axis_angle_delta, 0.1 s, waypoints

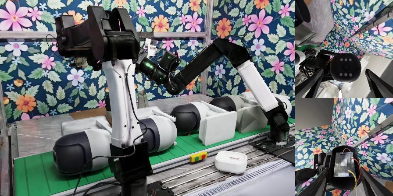R 436 105 326, 64 58 51, 76 -39 -51, 73. L 455 175 333, 35 -93 -12, 61 12 78, 96. Camera -436 544 411, 81 -51 -27, -53 -85 1

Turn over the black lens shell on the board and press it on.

right position: -0.1 0.0 0.2; rotation: 0.22 -0.89 0.39 0.3; gripper: 6.7
left position: 0.3 -2.3 0.5; rotation: -0.85 -0.28 0.45 1.4; gripper: 9.6
